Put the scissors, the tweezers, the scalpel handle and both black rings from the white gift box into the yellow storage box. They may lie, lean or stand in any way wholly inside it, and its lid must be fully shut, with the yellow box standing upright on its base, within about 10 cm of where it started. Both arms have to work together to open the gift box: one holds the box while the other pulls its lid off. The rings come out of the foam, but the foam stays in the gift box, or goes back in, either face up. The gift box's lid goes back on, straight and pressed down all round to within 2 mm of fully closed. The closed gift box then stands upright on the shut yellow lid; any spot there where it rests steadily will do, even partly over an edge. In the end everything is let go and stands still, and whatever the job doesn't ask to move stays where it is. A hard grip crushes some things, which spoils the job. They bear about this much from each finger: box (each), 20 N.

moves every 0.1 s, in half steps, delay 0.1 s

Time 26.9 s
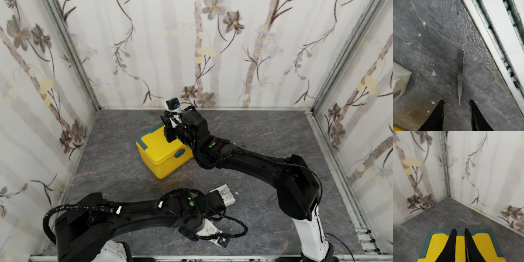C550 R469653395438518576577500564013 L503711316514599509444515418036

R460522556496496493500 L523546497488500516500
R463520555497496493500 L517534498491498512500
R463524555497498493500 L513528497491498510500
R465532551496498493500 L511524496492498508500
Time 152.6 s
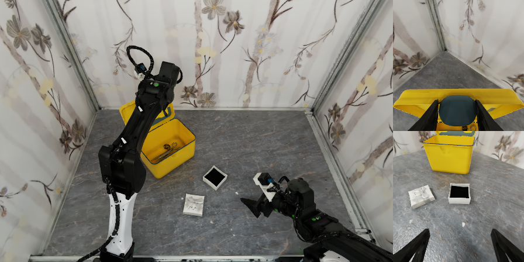C550 R548696343433545559565498576088 L448653419448558563578502562051

L504504501
L504504501
L504502501
L504502499
L504502501
hold
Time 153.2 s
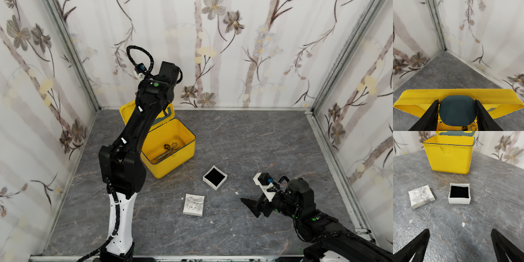C550 R548696343433545559565498576088 L448653419448558563578502562050

L509482498519496506500
L515462497538492513500
L521460482544492521500
L530456470546494521500
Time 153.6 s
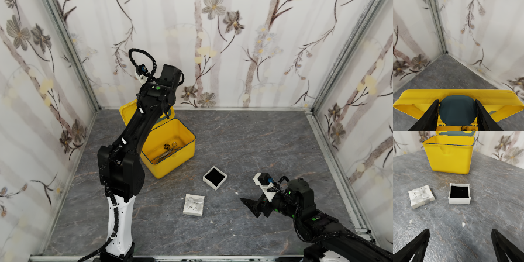C550 R548696343433545559565498576088 L449652419445552565577502564051

L532458467544496523500
L533460463544496523500
L533464463540498522500
L535468463539498519500
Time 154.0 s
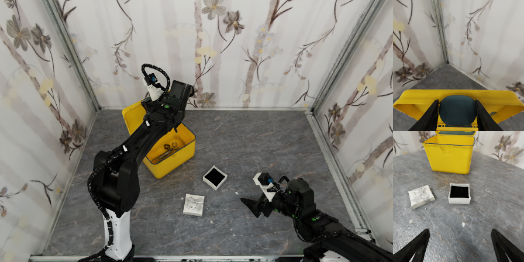C550 R548696343433545559565498576088 L453651413439533572576502564050

L533474465535500518500
L532478467533502516500
L529488464528502511500
L526496461523500507500
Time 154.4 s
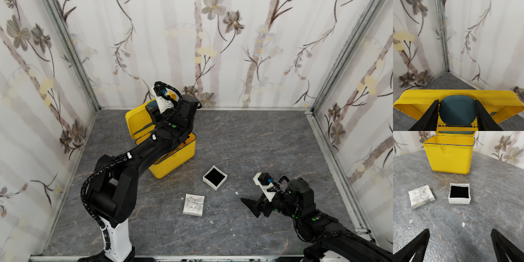C550 R548696343433545559565498576088 L458651407436515575576501565050

L529510455513500505500
L530524452505502503500
L531536446498502500500
L532546442494502499500
